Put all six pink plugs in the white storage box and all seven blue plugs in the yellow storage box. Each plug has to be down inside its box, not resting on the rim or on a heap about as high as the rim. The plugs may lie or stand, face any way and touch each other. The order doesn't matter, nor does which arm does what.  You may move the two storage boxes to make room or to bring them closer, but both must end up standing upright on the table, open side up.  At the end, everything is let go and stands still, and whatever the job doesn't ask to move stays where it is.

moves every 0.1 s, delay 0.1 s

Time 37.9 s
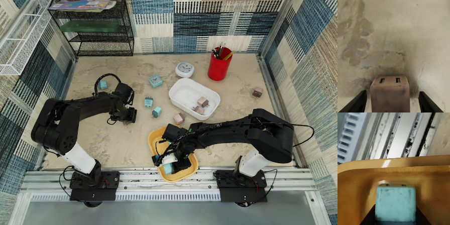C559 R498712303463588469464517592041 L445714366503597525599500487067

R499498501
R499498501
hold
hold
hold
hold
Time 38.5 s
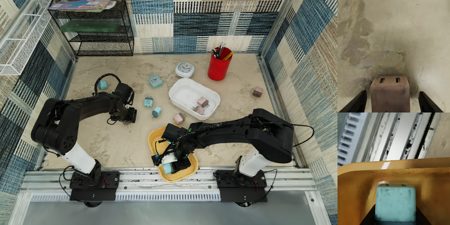C559 R498711303463588469464517592041 L445714366503597525599500487067

R500499500501500500514 L499501500500499500460
R499497501501500500512 L499501500500499500460
R507483500499500498511 L498484494498500501460
R516469499498501494500 L497466488495500502460
R529452507501499496500 L513445498499504501460
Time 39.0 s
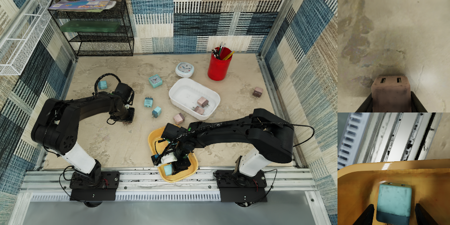C559 R498709303464588469464518592052 L444713365502597523599501487041

R540442515505497497500 L528431509504508500460
R556451531509499498515 L553443518506515499490
R565464539511500497515 L567461521505518500490
R573486542511502493509 L574481520502519502490
R573499540510502491500 L576492521501518503490
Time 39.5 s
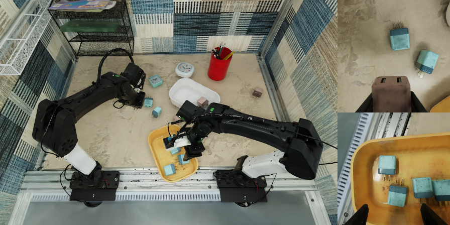C559 R511688315459589479468508594067 L464689374511595530595498470041

R570507537509503490500 L574492521502516503490
R567510535508503490500 L574487523504514502490
R565511535507504489500 L572487525505512500490
R563511537505505489500 L570490525505511500490
R564511540503507490500 L571503530508509497490
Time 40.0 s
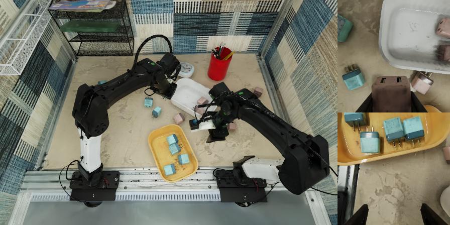C559 R537688333464593494483499599067 L499684383520593532586499449041

R565510544503509490500 L574515535510508494490
R568511549504511491500 L552541524507505497490
R569512552504512492500 L532560514504503499490
R555524536500511494500 L510555502
R540535518496508496500 L502542500
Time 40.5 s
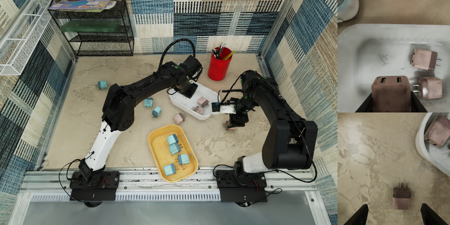C559 R565693355472596505507497600067 L519699390525591533581499442041

R520528501495503498500 L500534502503500500490
R509519495496500498500 L500529504502500500490
R505510494 L503516506503500499490
R504507493 L502513506
R504507492497500498500 L501512504
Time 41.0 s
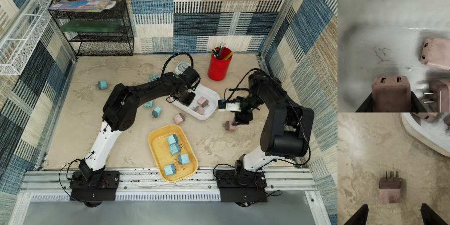C559 R569698357473596504509499600067 L519708389524591532581499441041

R503507491497500498500 L500511503
R503506492497500499500 L499511502
R502504494 L499511502
R502501498 L499510502
R501501498 L499506502
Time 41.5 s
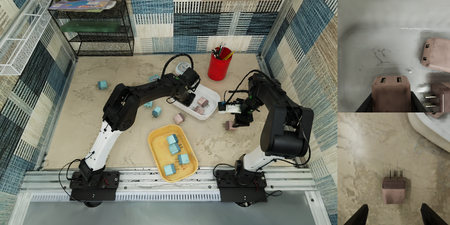C559 R569700355474597501508501600067 L519710389524591533581500441041

L499502501
hold
hold
L498499499
L498499499
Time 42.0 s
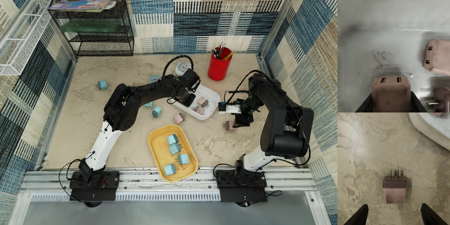C559 R570700355474597501509501600067 L519711390524591534581500441041

L498499499
L499499498
L499499498
L499499498
L498499499
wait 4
L501498500
L501498501
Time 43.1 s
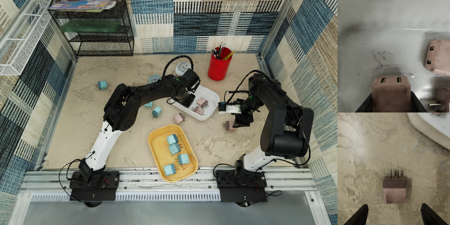C559 R570700355474597501509501600067 L518711389523591533581501441041

L501498501
R502513504502501499500 L501496501501500499514
R504527508504503499500 L502495501501500499512
R504534508503503499500 L497478498500500500511
R504533509503502499500 L492462494498499501500
R502526509503501499500 L478444487497501502500
R502521506502501499500 L468430482497503501500
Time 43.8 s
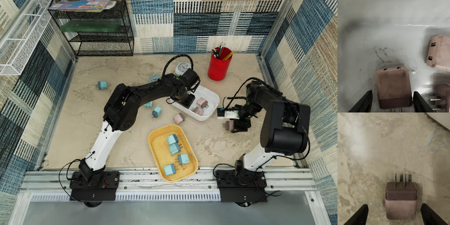C559 R570710353474597499509503600067 L516709388520593530581502441053

R501513507 L449434477497505501500
R502507507 L433449473494505502500
R502503508 L425479474494502502500
R501502506 L430499480495501501500
R501502505 L448524481494500502500
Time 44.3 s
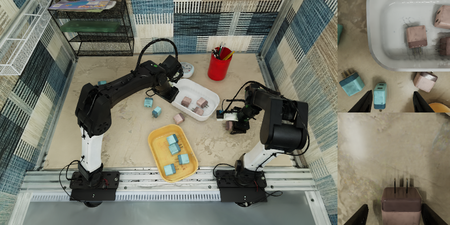C559 R570714353474597500509502600067 L493689380517595526580503440053

R500502505 L467537485494500501500
R500501504 L490527494
R500501503 L501513500500501497500
R501500502 L509497508504501494500
L508496508504500495500
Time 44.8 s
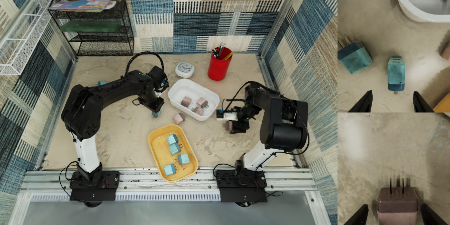C559 R570714354474597501511502599067 L479700373510598518580503440053

L506497505502500496500
L505497503502500496500
L504498502501500497500
L502498502
L501497502
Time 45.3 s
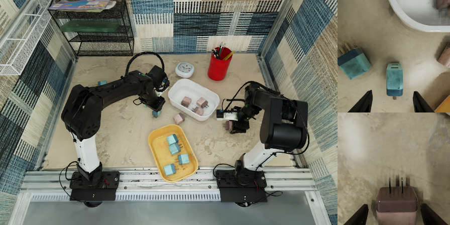C559 R570714355475597501511502599067 L481700374513597520580501440053

L500497501
L500497501
L500497500
L500498500
hold
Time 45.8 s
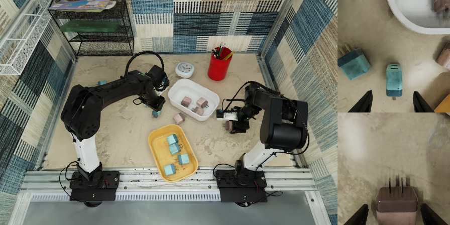C559 R570714355475597501511502599067 L481699375514597520580501440053

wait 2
L503515500501499500500
L506530500502498499500
L504539498501498500500
L503540498
L503531501500499500500
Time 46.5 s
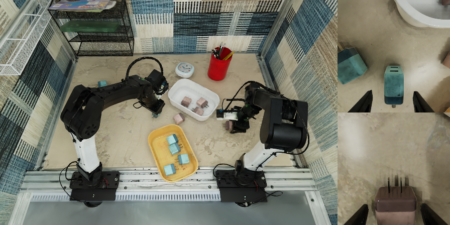C559 R571714355475597502511501599067 L480705374515597521581500441053

L501527500499499501500
L501521500
L501517499
L501516498
L500516497497499502500
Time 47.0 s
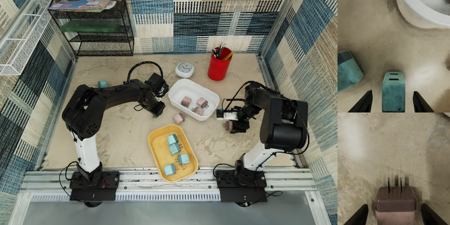C559 R571714355475597502511501599067 L481709375516596523581500441053

L499516496497499502500
L499514496497499502500
L499508497
L500502499
hold
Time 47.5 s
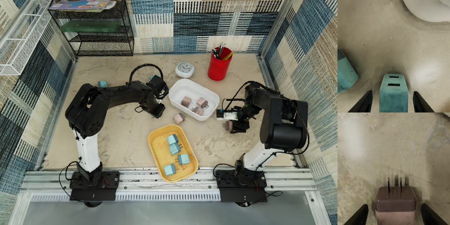C559 R571714355475597502511501599067 L480713374514597520582500442053

hold
R500501499500500501460 L500500500500500500460
R500502499500500501460 L500500500500500500460
R498485494497501500460 L499483494499501501467
R497467490494503500460 L498466487497501502474
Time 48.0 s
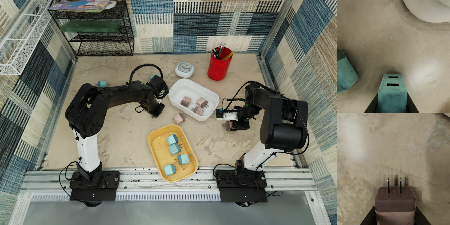C559 R570714355475597501511502599040 L480713374514597520582500443027

R492447498496508498460 L503445477497502500474
R488433506498513496460 L510426471499503498474
R475435522501516494490 L520421457501506494490
R465444534501518493490 L526428445500509493490
R453460545503521494490 L525451428497512494490
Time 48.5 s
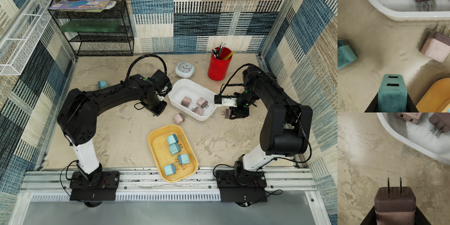C559 R564693362479598505517499598040 L485695365517597519579499438027

R448473554504524495490 L525468420494514496490
R446487557505528497490 L527479419494515495490
R445492560508530499490 L530485419494516494490
R444501563510530501490 L533492421495517493490
R441506568512528503490 L536497423496517492490
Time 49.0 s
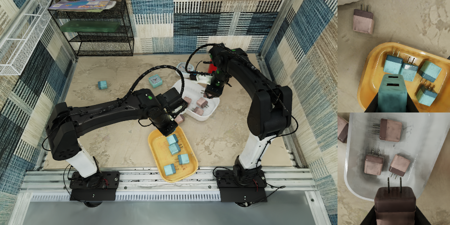C559 R538684385487598515540492591040 L500686330526596508559491420027

R443520567513524504490 L536512429496517492490
R446531564513520505490 L537525436497516492490
R463543545509514504490 L527536454497512495490
R475548533506509502490 L520544467498509497490
R486540524506505502490 L512540483499505498490
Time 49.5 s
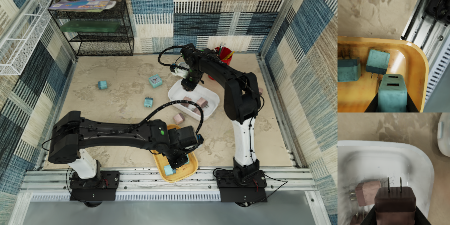C559 R519700402489597522555488583040 L509698304528596497539486409027

R490534520506503502490 L510532491499502497490
R495528513505502502490 L508523497500501497490
R497524510504502501490 L505520499500500498490
R498516508503502501490 L503512500
R498509509503502501490 L502506500
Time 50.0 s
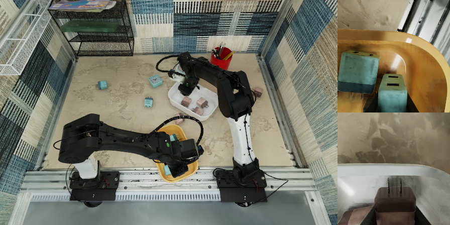C559 R518710404490597522556488582040 L510709302529596496538485409027

R498505508504502501490 L499505500
R498503508504502501490 L498503500
R499503508504502501490 L497503500
R499503507503501501490 L497503500
R499503506503501501490 L497503500
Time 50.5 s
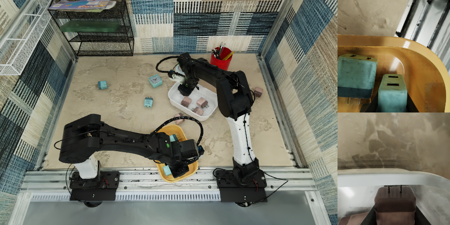C559 R517711405489597524557487581040 L510710302529596496538485409027

R500503504 L498502500
R500503502
L501498501
L501498501
L501498500
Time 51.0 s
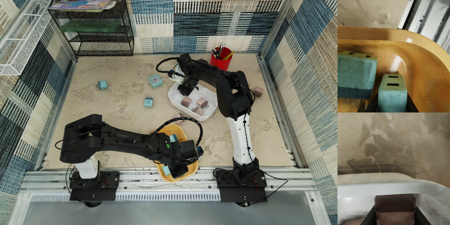C559 R517712406489596526558485580040 L509711302528596496538485409027

L501498500
L501498501
L501498501
L501498500
L501498500
L501498500
L501498500
L501498501
L501498501
L501498501
L502498500
L502498500
L502498500
L501498500
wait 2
R501498500500500500514 L500497500500500499514
R500496500500500500512 L501496500500500499512
R505479495498501499511 L494481501499500501511
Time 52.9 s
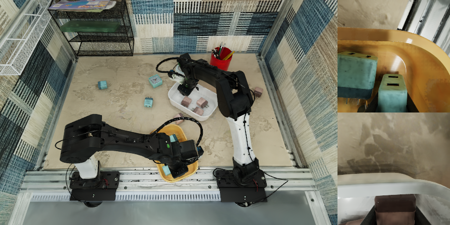C559 R517712406489596526558485580046 L510711302528596496538485409033

R509462489495501498500 L487466502499499504500
R517438489495505499500 L483449515500494503500
R522418490497510500500 L480440528501489502500
R538407494499517502516 L471449550503481502529
R553402497502523504516 L464462565503475502529
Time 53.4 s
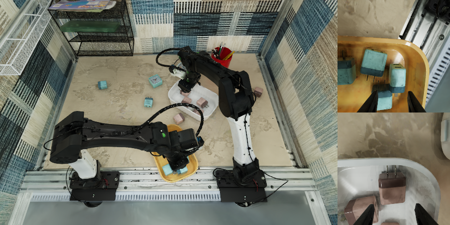C559 R521697405491597522563488577058 L508691310531595500545485412051

R571417498502530505509 L457482574503470504516
R582434496501535505500 L456493577503468505500
R589459492499539505500 L458504577502467506500
R590475491498540505500 L460509577502467506500
R591484489498541505500 L460513577502468506500
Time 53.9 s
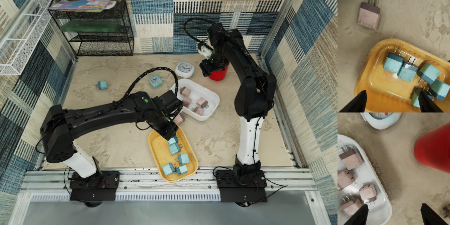C559 R549677408496596527588490546067 L494686339525596515575491434067

R590487487498542505500 L458517576500469508500
R589489495501542505500 L458516575500471507500
R589489502504541505500 L459514575500472506500
R588499507507539504500 L463514576501475504500
R588510511507537503500 L466515578503477502500
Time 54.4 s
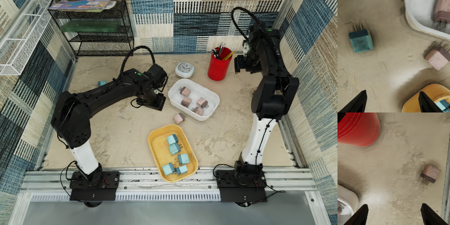C559 R588677407506597525600496492067 L479689372511596525595497469067

R576534509505531503500 L472528557500483503500
R565552508504526502500 L476542534497488504500
R537558500500517502500 L488536513496493503500
R517556496498509502500 L496525504497496501500
R504532501500504501500 L499514501
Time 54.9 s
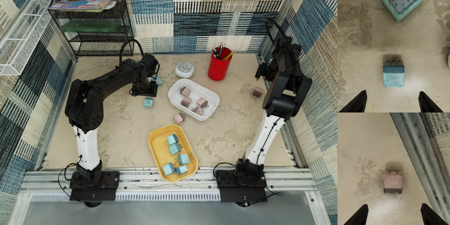C559 R615698404511598519589499455067 L469698390503597525599501486067

R502511505 L500511499
R503496508504501499500 L499512498
R502493506503500499500 L499512498
R501494503 L499511498
R501494502 L499509498
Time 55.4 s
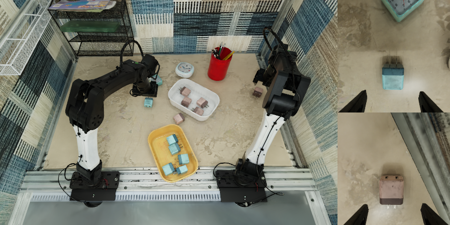C559 R615702405511597520589500454067 L470699391503597526599500488067

R501494502 L500506499
R500494502 L500503499
R500495502
R501495502
R501495502
R500495501
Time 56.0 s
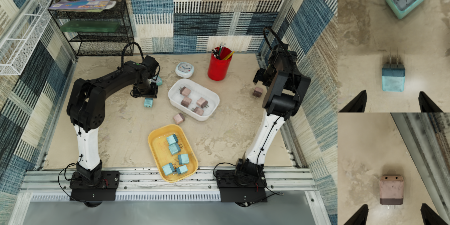C559 R615701405511597520589500454067 L469701390502597525599500489067

R500497500
hold
R500498499
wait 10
R497513506503501499500 L503515502502501499500
R495527511505501498500 L506530504504501498500
R494538508503501499500 L504540502503501499500
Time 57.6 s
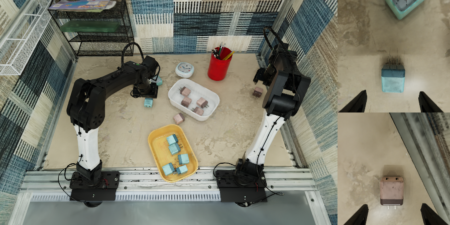C559 R615703406511597522589500454067 L469704390503597525599500489067

R495542505 L503540502502501499500
R498537503500501500500 L503530503502501499500
R499538499 L502522503502501499500
R499533499497501500500 L503512503
R499531497496501501500 L503507503
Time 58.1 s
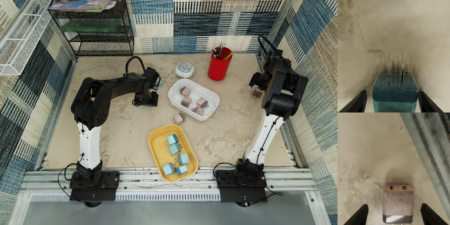C559 R613710406512596524589501454067 L469716389502597524599501488067

R499525498497501501460 L501505501501501500460
R499520498497501500460 L500503500500501500460
R496497492495502502460 L497482492497499501460
R493475486493503503461 L494460484494497502460
R487454484492506504461 L499439474493489500460
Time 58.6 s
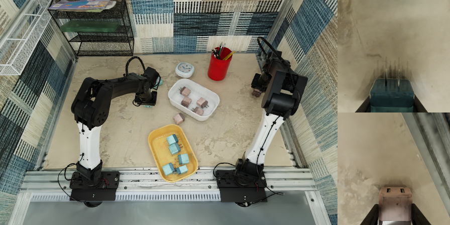C559 R613710405511597521588500453040 L468715388501598522599502489041

R482438484494508505461 L506421469496481496460
R468428486497510505490 L514425448496475494490
R456428487499510506490 L516440428493471494490
R439442487499509507490 L515459412489469496490
R428455487499508508490 L513473405487468499490
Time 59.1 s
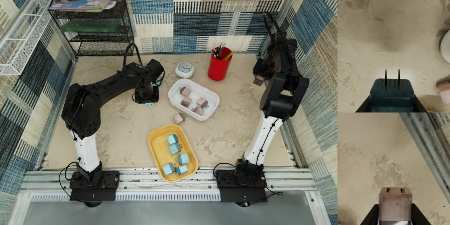C559 R602681406509597524584505446040 L476692371502598517599496512041

R420475485496508509490 L515480409488471499490
R418486485496508509490 L520481415492475499490
R417495485495508509490 L524497430496481496490
R417498485495508509490 L527514442499486494490
R418503486494508508490 L513537460498490498490
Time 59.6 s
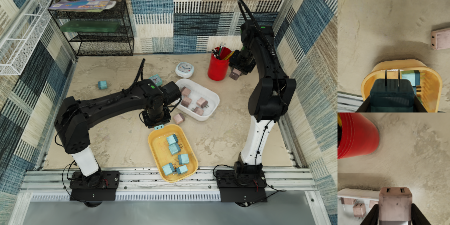C559 R567673402500598521583512445040 L486690338500600507595497531041

R418506487493508507490 L506550475498494500490
R418509491494508506490 L501545491500495500490
R417518495494507505490 L500540499500496500490
R416533501494506505490 L499530502500497499490
R415543506496505505490 L498523501500497500490
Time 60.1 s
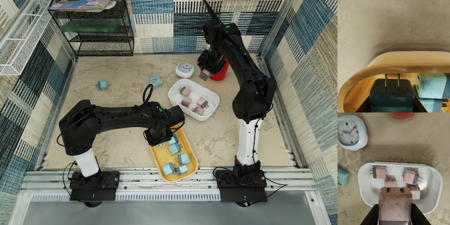C559 R535670399492598521581519444040 L486707331497600504593501536041

R427560505496504504490 L498514500
R438572504497504503490 L498507500
R459576502496503501490 L498502500
R474576502496502499490 L497500499
R485566504497501499490 L495500499
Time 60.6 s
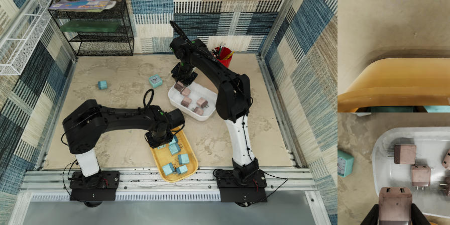C559 R509688397488598516580519443040 L486712332498600504593500536041

R491557504 L495500498
R496549503498501498490 L495500499
R500547501497501497490 L497498500
R501539500497501497490 L497498501
R502532498496501497490 L498497501
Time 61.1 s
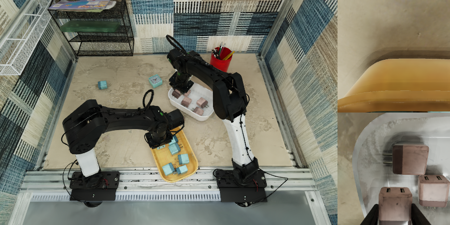C559 R508703397489598514580518443040 L486712331497600504593501537041

R501526499497501497490 L498498500
R501523499497501497490 L498498500
R502524498497501497490 L498498500
R502524498497501497490 L498498500
R502521497497501497490 L499498500
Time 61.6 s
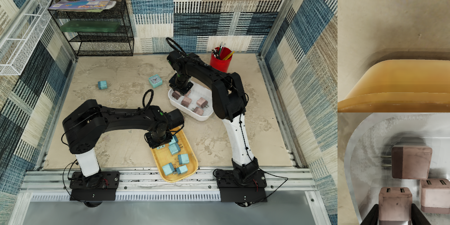C559 R507706398489598514580517442040 L485712331497600504593501538041

R502514497498500497490 L499498500
R501505499 L500498500
L500498500
L500498500
hold
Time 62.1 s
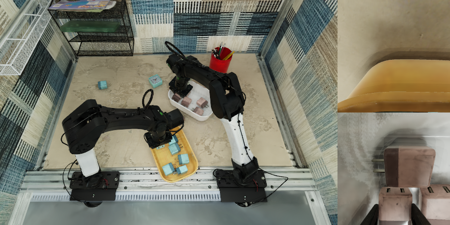C559 R508709397491599512580514442040 L485712331497600504593502538041

hold
hold
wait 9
L501499501501501500514
L501497501501501500512
L494481499500500502511
